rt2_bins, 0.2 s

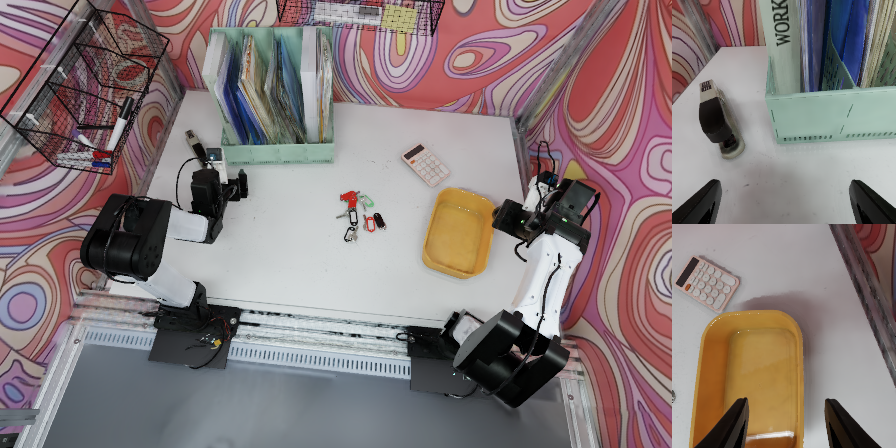R 271 -404 167, 60 -1 -80, -25 -95 -18, 52. L 381 314 74, 90 15 -40, 13 -99 -8, 90. Camera -159 -30 890, 45 3 -89, 10 -99 2

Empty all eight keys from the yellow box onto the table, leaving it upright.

0 128 128 128 127 127 128 106 128 128 128 128 128 128 0
